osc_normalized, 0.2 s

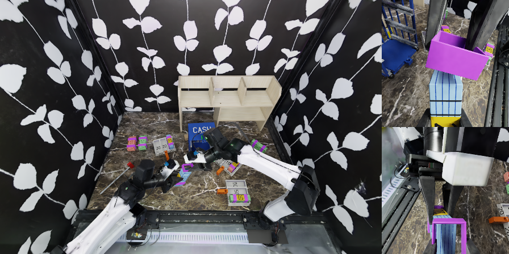R 179 59 221, -20 80 -57, 95 31 10, 31. L 155 108 164, 33 -83 -44, -89 -43 15, 26. Camera -134 55 883, 64 0 -77, 1 -100 1

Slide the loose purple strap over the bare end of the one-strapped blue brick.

[-0.012, 0.014, -0.028, -0.012, 0.010, 0.013, 0.68, 0.000, 0.000, 0.000, 0.000, 0.000, 0.000, 0.79]
